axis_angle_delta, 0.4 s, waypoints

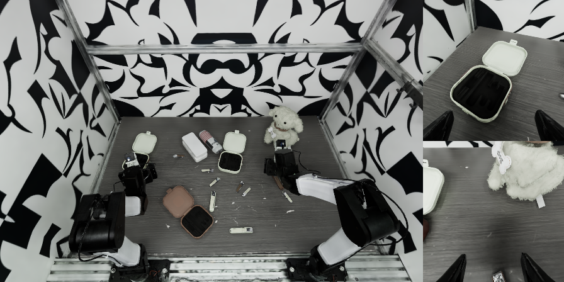R 409 -224 74, 77 -4 -64, -4 -100 2, 62. L 381 370 80, 88 25 -40, 30 -95 5, 90. Camera -122 67 885, 63 -1 -78, -1 -100 1

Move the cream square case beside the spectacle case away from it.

right position: 2.0 6.6 -0.9; rotation: 0.12 0.91 -0.39 20.1; gripper: 4.2
